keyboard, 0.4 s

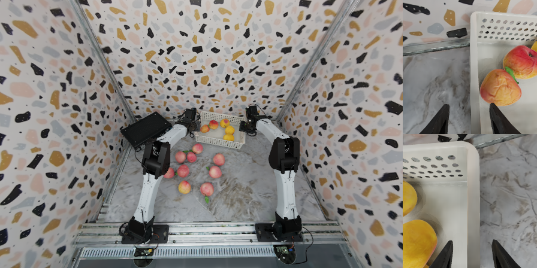R 313 722 651, 1 86 50, 97 10 -20, 47. L -28 698 662, 22 68 70, 97 -11 -20, 47. Camera 790, 1 77 64, 100 -2 0

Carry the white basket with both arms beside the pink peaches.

R> d1 x1 L> a1 r1 x1
